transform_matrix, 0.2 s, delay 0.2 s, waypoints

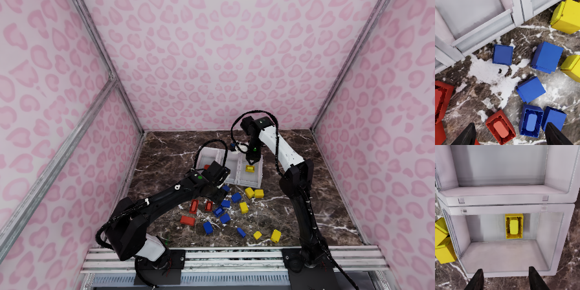R 414 -109 131, 1 1 -100, 98 -19 1, 43. L 243 69 106, 27 -26 -93, -65 -76 3, 66. Camera -116 58 889, 64 1 -77, -1 -100 -1
right matrix: 0.190 0.982 0.015 0.414 0.982 -0.190 0.014 -0.109 0.016 0.012 -1.000 0.131; gripper: 0.043
left matrix: 0.716 -0.645 0.266 0.243 -0.593 -0.763 -0.257 0.069 0.369 0.027 -0.929 0.106; gripper: 0.066

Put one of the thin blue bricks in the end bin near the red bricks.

right matrix: 0.186 0.983 0.012 0.408 0.983 -0.186 0.010 -0.110 0.012 0.010 -1.000 0.136; gripper: 0.045
left matrix: 0.926 0.064 0.372 0.173 0.076 -0.997 -0.018 0.039 0.370 0.045 -0.928 0.106; gripper: 0.067
